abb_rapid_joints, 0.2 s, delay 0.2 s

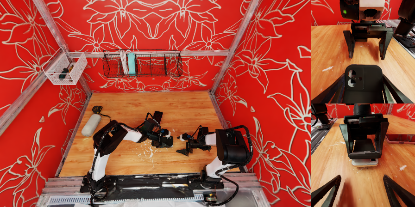R joints -7 93 25 -14 -64 -80, 219 -177 26, 18 88 -43, 98 -20 -1, 93. L joints -45 121 58 22 48 32, 240 -109 36, -15 -89 -42, -98 17 -1, 74. Camera -131 -14 866, 65 -1 -76, -2 -100 0
T_ROB_R: MoveAbsJ [-6.7,93.5,24.9,-13.6,-64.1,-80.3], vmax, fine, tool0;
T_ROB_R: g_MoveTo 93.2;
T_ROB_L: MoveAbsJ [-44.6,120.6,58.1,22.3,48.1,32.1], vmax, fine, tool0;
T_ROB_L: g_MoveTo 74.2;

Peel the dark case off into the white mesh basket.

T_ROB_R: MoveAbsJ [-1.8,94.8,23.8,-2.2,-63.0,-71.2], vmax, fine, tool0;
T_ROB_R: g_MoveTo 93.4;
T_ROB_L: g_MoveTo 33.0;
